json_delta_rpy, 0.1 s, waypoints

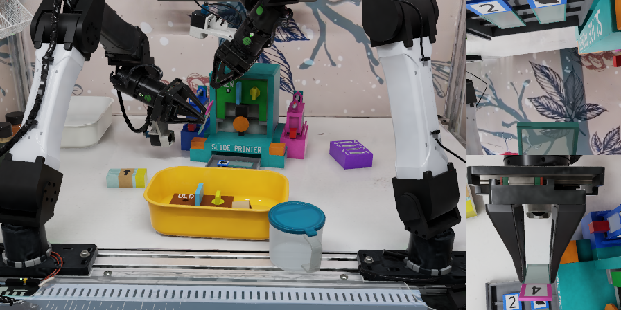R 356 25 206, 26 55 -79, 95 -29 11, 43. L 375 68 121, -22 -90 -38, 95 -28 12, 25. Camera -704 -27 467, 93 2 -37, 3 -100 0

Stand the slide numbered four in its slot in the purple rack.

{"right": {"position": {"x": -1.3, "y": 2.8, "z": -5.9}, "rotation": {"roll": -0.3, "pitch": 0.5, "yaw": 0.4}, "grip": 0.44}, "left": {"position": {"x": 0.4, "y": -0.8, "z": 0.9}, "rotation": {"roll": -0.3, "pitch": 0.4, "yaw": 0.2}, "grip": 0.22}}
